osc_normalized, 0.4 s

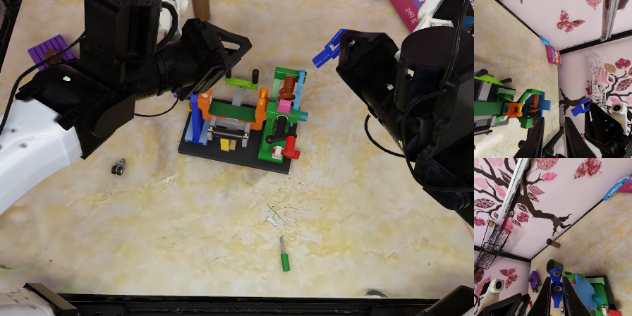R 351 -136 298, 92 24 -32, -9 -65 -75, 16. L 358 20 272, 55 -73 -40, -4 -50 86, 26. Camera -2 12 712, 41 1 -91, 1 -100 -1

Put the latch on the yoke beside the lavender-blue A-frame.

[0.075, 0.042, -0.029, 0.828, 0.003, -0.192, 1.00, -0.028, -0.199, 0.107, -0.244, 0.123, 0.081, 0.32]
